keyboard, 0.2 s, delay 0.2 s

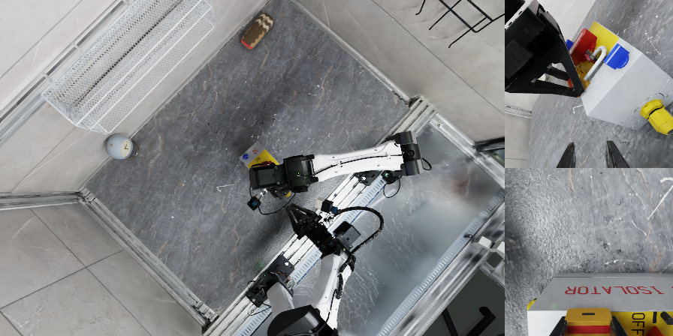R 55 806 0, -22 96 -18, -69 -2 72, 31. L 130 802 -77, -66 28 69, 58 78 24, 24. Camera 928, 0 100 7, 100 0 0

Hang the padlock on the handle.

R> x31 L> x1
